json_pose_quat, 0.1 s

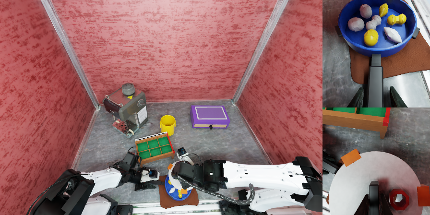R 131 -42 123, 44 19 -88, 41 -91 0, 12. L 125 105 20, -7 -76 -65, -100 9 1, 34. Camera -99 62 803, 70 -1 -71, -4 -100 -2
{"right": {"position": [0.131, -0.042, 0.123], "rotation": [0.051, -0.948, -0.203, -0.241], "gripper": 0.012}, "left": {"position": [0.125, 0.105, 0.020], "rotation": [0.311, 0.613, -0.671, 0.279], "gripper": 0.034}}

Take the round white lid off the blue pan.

{"right": {"position": [0.174, -0.108, 0.112], "rotation": [0.009, -0.974, -0.035, -0.224], "gripper": 0.000}, "left": {"position": [0.117, 0.108, 0.035], "rotation": [0.332, 0.606, -0.671, 0.270]}}
